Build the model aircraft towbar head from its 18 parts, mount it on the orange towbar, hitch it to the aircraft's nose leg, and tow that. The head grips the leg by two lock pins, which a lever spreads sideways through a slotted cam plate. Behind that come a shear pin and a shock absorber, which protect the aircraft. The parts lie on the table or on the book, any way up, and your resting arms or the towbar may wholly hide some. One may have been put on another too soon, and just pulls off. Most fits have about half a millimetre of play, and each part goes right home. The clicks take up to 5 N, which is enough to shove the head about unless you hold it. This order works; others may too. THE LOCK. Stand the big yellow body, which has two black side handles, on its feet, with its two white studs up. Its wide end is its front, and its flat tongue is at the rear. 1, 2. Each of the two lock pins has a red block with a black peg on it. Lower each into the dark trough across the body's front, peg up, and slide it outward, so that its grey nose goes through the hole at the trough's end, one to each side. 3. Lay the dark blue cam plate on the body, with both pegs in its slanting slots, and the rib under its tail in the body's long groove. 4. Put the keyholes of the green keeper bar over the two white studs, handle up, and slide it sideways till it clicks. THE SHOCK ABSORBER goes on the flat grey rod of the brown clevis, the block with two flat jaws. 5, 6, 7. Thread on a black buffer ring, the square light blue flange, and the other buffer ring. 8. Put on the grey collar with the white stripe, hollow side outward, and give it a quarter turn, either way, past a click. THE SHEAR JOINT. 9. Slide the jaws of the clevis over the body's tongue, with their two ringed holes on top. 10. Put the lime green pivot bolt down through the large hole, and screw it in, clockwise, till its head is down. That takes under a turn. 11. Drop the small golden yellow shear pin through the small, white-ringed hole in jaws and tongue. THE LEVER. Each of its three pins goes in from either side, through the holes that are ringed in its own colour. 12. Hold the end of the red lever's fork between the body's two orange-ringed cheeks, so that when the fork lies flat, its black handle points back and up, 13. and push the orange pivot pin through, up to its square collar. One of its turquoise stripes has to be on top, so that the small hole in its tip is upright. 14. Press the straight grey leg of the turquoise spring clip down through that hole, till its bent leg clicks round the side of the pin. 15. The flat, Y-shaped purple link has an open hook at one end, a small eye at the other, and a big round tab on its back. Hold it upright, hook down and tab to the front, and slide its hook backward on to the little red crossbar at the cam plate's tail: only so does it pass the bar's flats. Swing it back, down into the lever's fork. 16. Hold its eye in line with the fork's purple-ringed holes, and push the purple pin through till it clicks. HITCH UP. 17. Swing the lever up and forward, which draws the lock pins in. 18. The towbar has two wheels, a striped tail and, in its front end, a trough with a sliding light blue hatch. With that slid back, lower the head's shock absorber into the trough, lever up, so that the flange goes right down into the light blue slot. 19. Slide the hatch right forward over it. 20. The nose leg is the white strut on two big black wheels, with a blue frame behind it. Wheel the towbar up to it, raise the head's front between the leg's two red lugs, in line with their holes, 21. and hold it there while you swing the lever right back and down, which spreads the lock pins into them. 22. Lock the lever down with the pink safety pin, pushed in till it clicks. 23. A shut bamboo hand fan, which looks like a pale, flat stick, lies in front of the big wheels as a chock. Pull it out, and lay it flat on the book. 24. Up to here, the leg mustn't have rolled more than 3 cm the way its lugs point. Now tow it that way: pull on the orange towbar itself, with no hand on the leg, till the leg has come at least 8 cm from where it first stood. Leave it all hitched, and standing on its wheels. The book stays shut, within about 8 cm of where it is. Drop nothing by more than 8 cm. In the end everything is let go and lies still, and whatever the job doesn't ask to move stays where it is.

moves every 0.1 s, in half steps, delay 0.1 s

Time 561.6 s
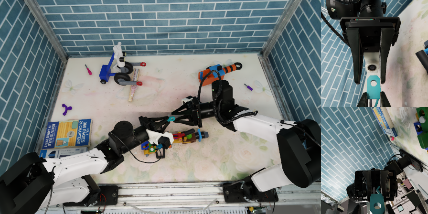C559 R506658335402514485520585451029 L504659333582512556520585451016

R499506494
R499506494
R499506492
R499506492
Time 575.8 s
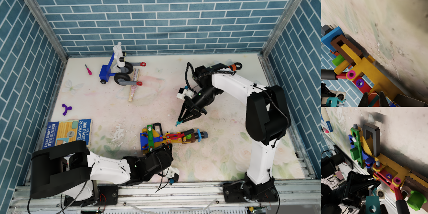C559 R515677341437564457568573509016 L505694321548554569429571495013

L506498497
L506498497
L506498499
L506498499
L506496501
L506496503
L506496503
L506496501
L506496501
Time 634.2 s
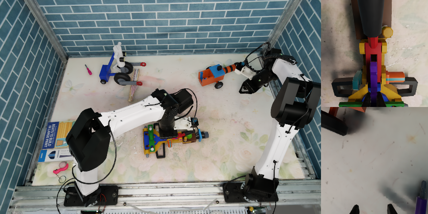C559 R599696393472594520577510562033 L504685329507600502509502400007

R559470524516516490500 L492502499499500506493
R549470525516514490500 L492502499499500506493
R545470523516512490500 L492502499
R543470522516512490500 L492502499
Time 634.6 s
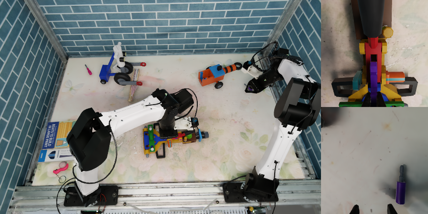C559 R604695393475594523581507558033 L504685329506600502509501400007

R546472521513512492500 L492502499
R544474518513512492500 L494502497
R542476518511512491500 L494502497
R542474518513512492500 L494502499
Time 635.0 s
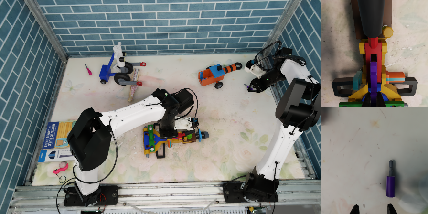C559 R608694394478594525583505555033 L504685329506600502509502400007

R536474517513510494500 L494502499
R532474519513508494500 L494502499
R526476518511506493500 L494502497
R524476517511504493500 L494502497
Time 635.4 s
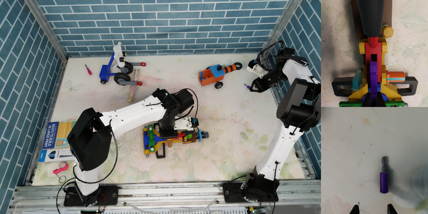C559 R609694394479594526584504554033 L503685329505600502509502400007

R522476517511504493500 L496502497
R522476517511504495500 L496502497
R520476515511504495500 L496502497
R516480512508502497500
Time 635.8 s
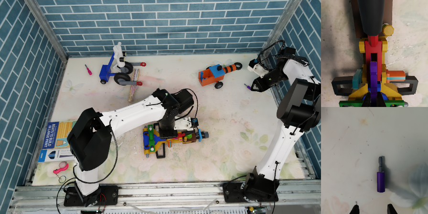C559 R611692395481594529585501553033 L503685329504600502509502400007

R507488507
R501498504
R498504500
R496506499
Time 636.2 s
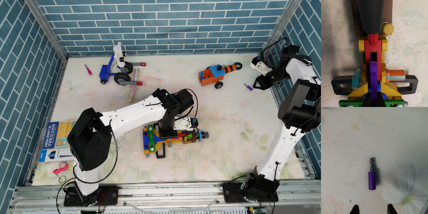C559 R612691396482593531585499552033 L503685329504600502509502400007

R496506499
R496506497
R496504497
R496506497
R496504499
R496506497
R498504498
R498504498
R498504498
R496504499
R498504500
R498504498
R500504498
R498504498
R494516503 L502500498499500504493
R491528507 L504500499499500510493
R489540509500498500500 L504500501498500514493
R491552509 L506500501498498516493
R489552505 L504498501498498512493
R489550507 L504498501498498512493
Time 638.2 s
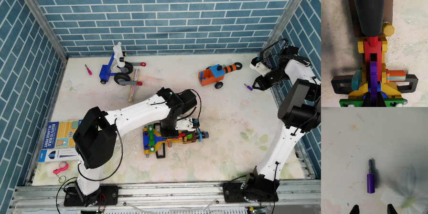C559 R612694397482593532585498553033 L503686329497600501509501400007

R491546507 L504498501498498512493
R493542507 L504498501499498510493
R491544505 L504498499499498510493
R492544503 L504500501501498508493
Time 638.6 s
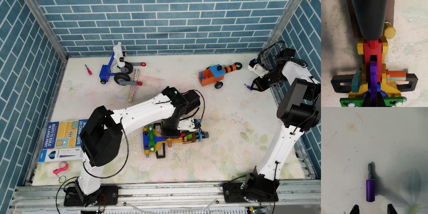C559 R612696398482593533585498553033 L504686329493600500509501400007

R490544503 L504500501501498510493
R492542503 L504500499499500508493
R492538501 L506500501498500512493
R492532499 L506500501498498514493
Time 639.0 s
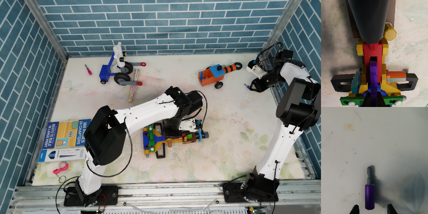C559 R612699399482593533585497553033 L504686329489599500508501400007

R492528497 L506500499498498512493
R492526497 L504498501501498506493
R493528495494500501500
R493528495494500501500
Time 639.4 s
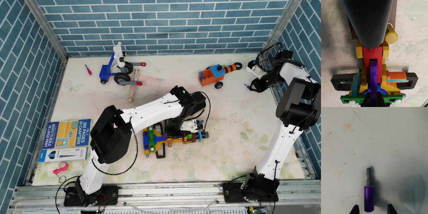C559 R611700399482593533585498553033 L504686329484599499509501400007

R493524495
R497516495
R500506498
hold
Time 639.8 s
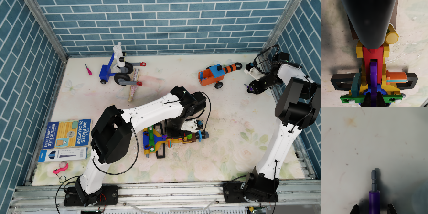C559 R610703398481593531584500554033 L504686329483599499509501400007

hold
hold
hold
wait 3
R500498500500500500467 L502498500500500498514
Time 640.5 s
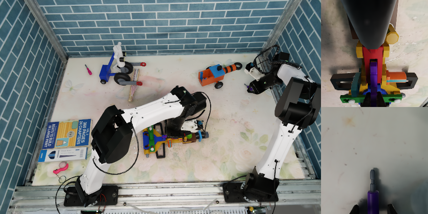C559 R610703398482593531585499553024 L504686329483599499509501400008

R500498500500500500467 L502498500500500498511
R500498500500500500486 L502498500500500498509
R500498500500500500491
R500498500500500500491
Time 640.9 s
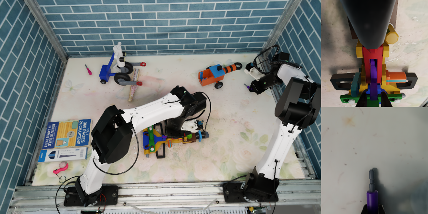C559 R611703398482593531585499553011 L504686329483598499509501400018

R500498500500500502491
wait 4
R488490498502504502491 L502484500
R477482495501506504491 L504468501
R459468488503510508491 L504460499502492500500
R444454484505510511490 L501458492504486501500
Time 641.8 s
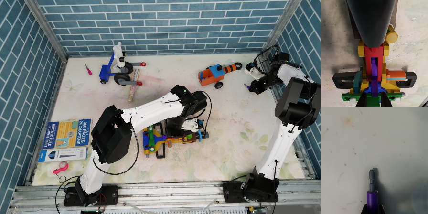C559 R610703398481593531586501551011 L505683329485599501510502401018

R426438480506512515490 L492474483504474501500
R423422485510516518490 L489486478506466501500
R444428496512514514490 L488488484506472501500
R446426496514516514490 L490488484510468497500
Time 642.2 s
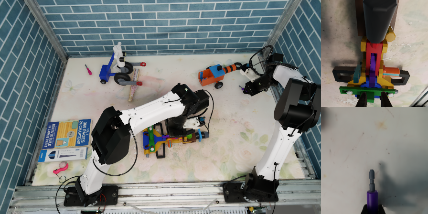C559 R598696393477592530589507545011 L505682327483599500523504403018

R441430490512516516490 L492488485513462494500
R449444489510512516490 L494488487511468493500
R441436488512512516490 L497488492513468492500
R438432483512516518491 L499490494513466492500
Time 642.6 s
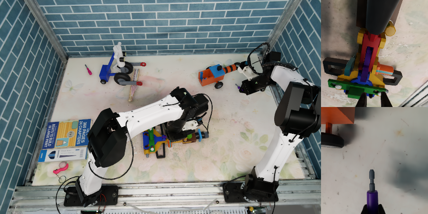C559 R592692390474591532591512540011 L505681325484599501536507407018

R448444483510512516491 L497492494511472493500
R442438482512514518490 L497492494513468494500
R441438478511514520491 L495494493515464492500
R450448479510512516490 L495494493513468492500
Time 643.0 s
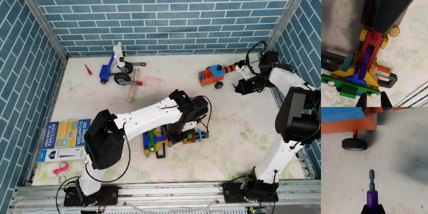C559 R584687385470589534593519533011 L504682322485599502549509413018

R443444476512512518490 L495494493514464490500
R439442473511514520491 L497494494516458488500
R449452475510512518490 L497494495513466492500
R447448472509512519490 L495496493516462490500
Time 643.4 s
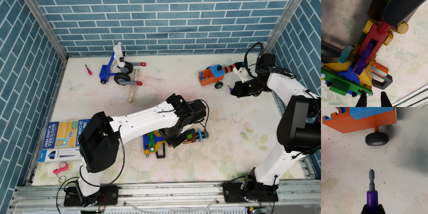C559 R576682378466587535593526527011 L503683320487599504563511423018

R444448468509514521491 L495498493516458490500
R454458471507512519490 L493498495513464492500
R446456466507512521490 L495496495516460490500
R444456464507512523491 L495498493516456488500
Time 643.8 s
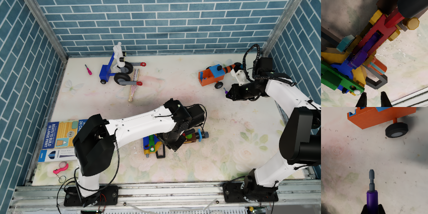C559 R569678373461584537592533521011 L502684318489599506576512436018

R454464467507510519490 L493498495514464490500
R452462465507510521490 L493496495516460488500
R456462468507510521491 L494498497516458488500
R460468470505508519490 L492498497514464490500
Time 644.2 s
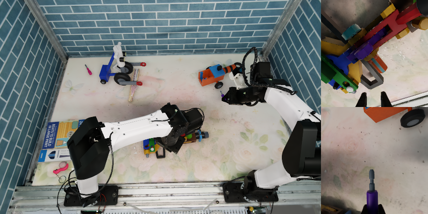C559 R562675364456582537590542514011 L501685315491599508588512454018

R463468473505508519490 L493500495514460488500
R469472477508508517491 L491502495514456486500
R474478484508506513490 L490500497514464490500
R480478495509502509491 L492500497514460488500
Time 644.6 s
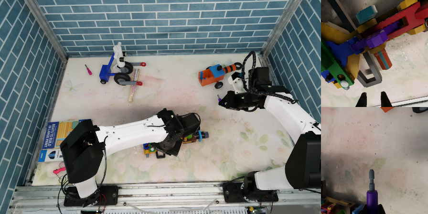C559 R558674359453580537587548510011 L499687313493599510594510468018

R487476506511500506491 L492502497514458486500
R493478509511498506491 L488502496512464490500
R493480509512498504491 L492500499512466490500
R493480509514498504491 L494498501512466488500
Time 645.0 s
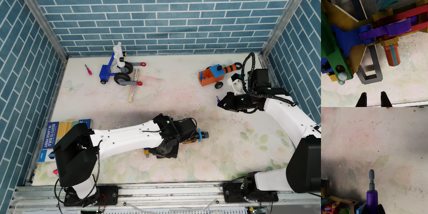C559 R558674359452579537587549509011 L498688311496599512599506487018

R495480509512498504490 L490502499512466490500
R495482507512498504491 L490500501511472491500
R495486505508498501491 L492500501512472490500
R498494502 L490502501512470490500
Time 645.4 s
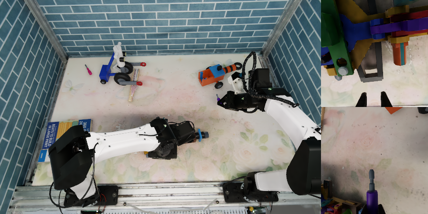C559 R557671360450577541586550512011 L497689310498599514600502501018

L492500503509476493500
L497496506509484495500
L499494510508492497500
L497494508506496497500
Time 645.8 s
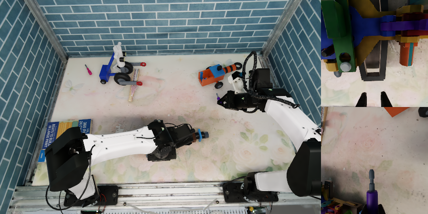C559 R557671360450577541586550512011 L496689309499599515600500508018

L495496507506498499500
L495496507506498499500
L495496507506498499500
L495496505
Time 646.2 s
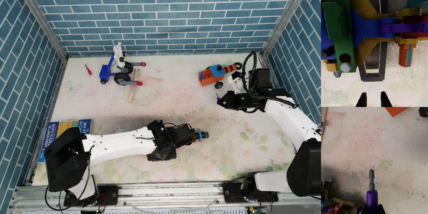C559 R557671360450577541586550512011 L496689310499599516600499509018

L497498504
hold
hold
hold
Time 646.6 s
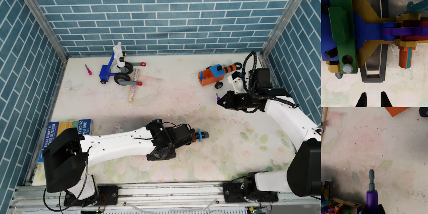C559 R557671360450577541586550512011 L496688310500598518600499509018

hold
L500514502500500500540
L499528506500500500540
L499538508500500502525
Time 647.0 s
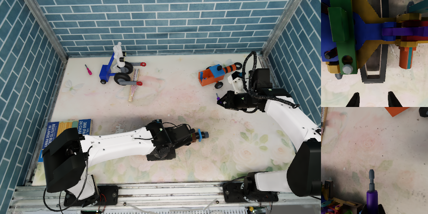C559 R557671360450577541586550512011 L495690310500598518600499509058

L503540508
L505532507
L503534506
L501532508
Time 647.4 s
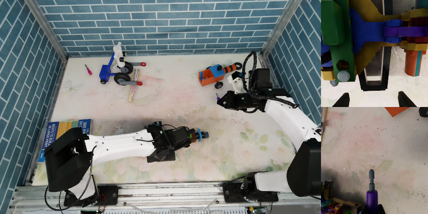C559 R557671360450577541586550512011 L496694310500598518600498509060

L501534508
L499528506
L499526508
L499526508
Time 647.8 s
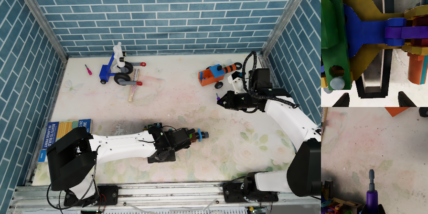C559 R557671360450577541586550512011 L496696310501598519600498509060

L497530508
L495530507
L495524507
L497518506
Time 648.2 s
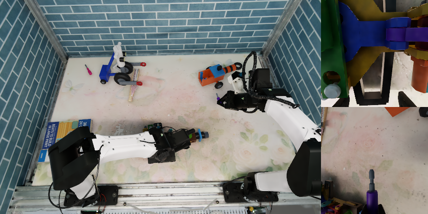C559 R557671360450577541586550512011 L496699311501598519600498509060

L497514506
L495514505
L494514503
L494514503
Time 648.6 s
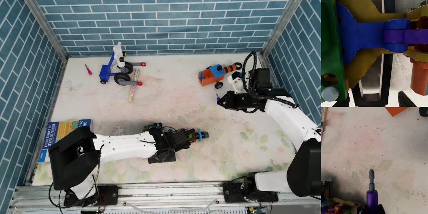C559 R557671360450577541586550512011 L496699311500598519600498509060

L495512503
L498506502
hold
hold
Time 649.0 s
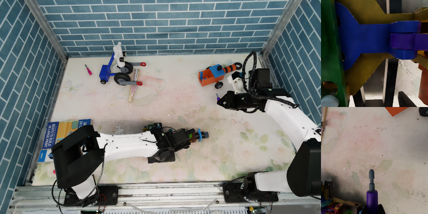C559 R557672360450577541586549512011 L496701311499598518600500509060

L500498500498500498464
L500498500500500498464
L500498500500498500481
L502500500500498498487
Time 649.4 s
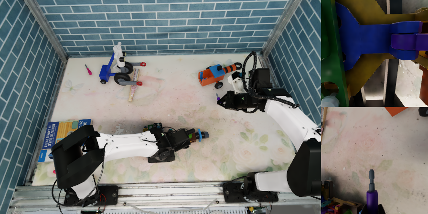C559 R557672360450577541586549512011 L496701311499598518600500509039

L502498500500498498487
L502498500500500498487
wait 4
L502500502500496500490
L503502505500492500490
L509502509500482500490
L514502514500474500490
L521500521500460500490
L525500526500452500490
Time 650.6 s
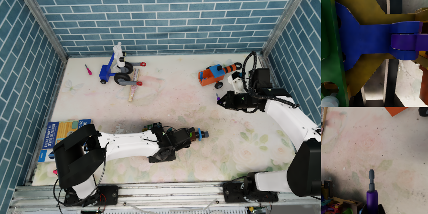C559 R557672360450577541586549512011 L497701312497599517599500515039

L528500532502444500490
L527500538504440501490
L519500535506452501490
L515500534506454499490
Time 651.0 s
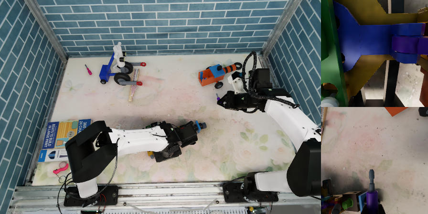C559 R557672360450577541586549512011 L501701315493599513592501539039

L515500534508458499490
L518500531508460501490
L519498525508472501490
L517498525508472499490
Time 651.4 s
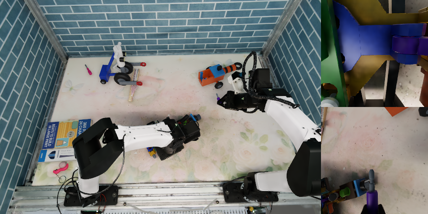C559 R557672360450577541586549512011 L502701317491599512586502551039

L516498527506472499490
L518498527506472499490
L519498525506476499490
L517498523506478499490
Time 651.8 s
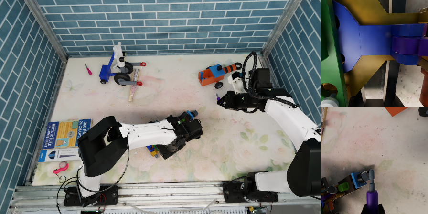C559 R557672360450577541586549512011 L503701318489599512580502560039

L513498520506482499490
L512496518506486499490
L510498516506490499490
L510498516506494499490
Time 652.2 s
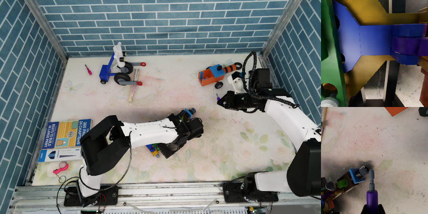C559 R557672360450577541586549512011 L504701319489599511577502564039

L512498514506496499490
L510498514506496499490
L510498512506498499490
L509498511
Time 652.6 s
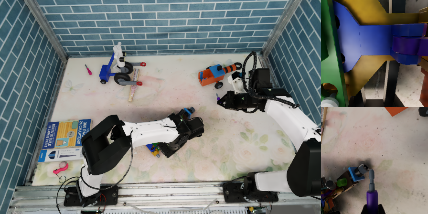C559 R557672360450577541586549512011 L504701320488599511575502566039

L507498509
L507498509
L505498509
L503496506504502499514
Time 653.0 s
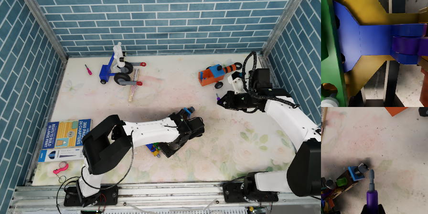C559 R557672360450577541586549512011 L504701320488599511575502566040

L503498506504502501510
L503498506504502499507
L497500495
L493502491
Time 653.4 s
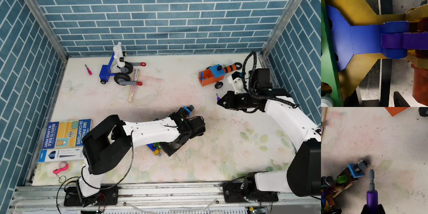C559 R557672360450577541586549512011 L506700322490598516575497566049

L491502489494502503500
L491502489494502503500
L491502489494502503500
L493502489494502503500
L492486483492500503500
L493470475489500505500
L493448475489500505500
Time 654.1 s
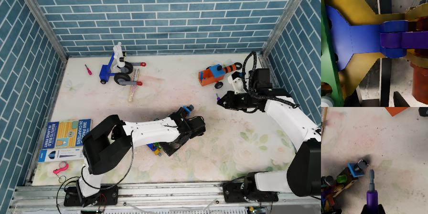C559 R557672360450577541586549512011 L506699322489598515575498566049

L495434477492500503500
L493416481492500503500
L493402479492500501500
L489404478492500501500
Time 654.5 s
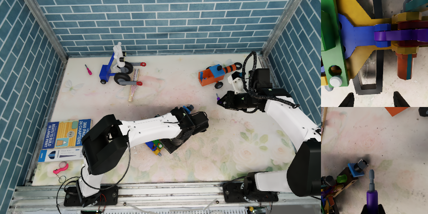C559 R557672360450577541586549512011 L508690323489598515575498566049

L484418484493514495500
L481432491493528489500
L488454498498540484500
L493470505501544480500
